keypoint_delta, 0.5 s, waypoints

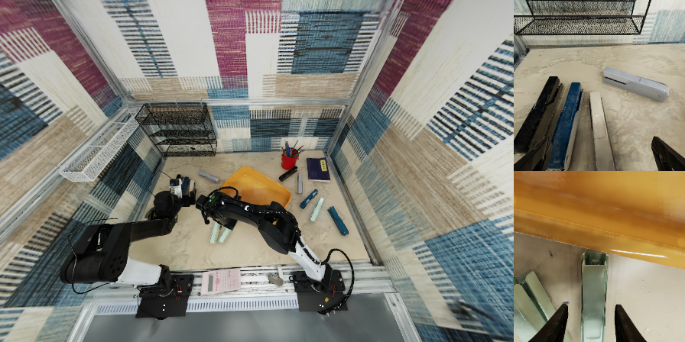R -137 746 285, 9 99 15, 90 -1 -44, 44. L -383 705 437, 0 40 92, 100 1 -1, 93. Camera 794, -1 78 63, 100 1 0

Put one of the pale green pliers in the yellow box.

R503508502501500499492501502
